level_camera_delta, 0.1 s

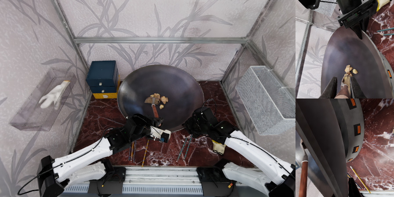R 203 718 343, -44 78 45, 37 61 -70, 6. L 60 616 317, 76 38 53, -6 86 -51, 19. Camera 881, -1 80 60, 100 1 0

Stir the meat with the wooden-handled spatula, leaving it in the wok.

R497499498499499503494 L506458499504497496481
